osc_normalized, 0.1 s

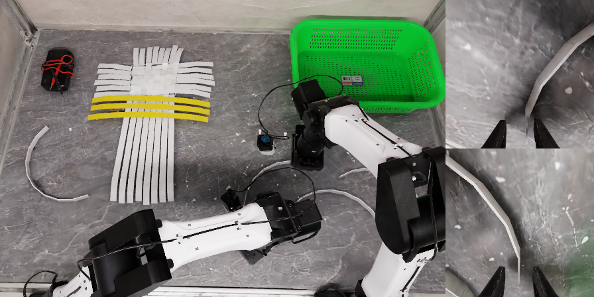R 339 -199 25, 1 5 -100, 99 -12 1, 28. L 141 -80 21, 3 5 -100, 62 -79 -2, 28. Camera 4 -2 859, 40 -1 -92, 0 -100 1

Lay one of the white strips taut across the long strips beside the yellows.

[0.005, -0.010, 0.003, -0.002, -0.003, -0.006, 0.57, 0.005, -0.016, 0.017, -0.011, -0.006, 0.003, 0.57]
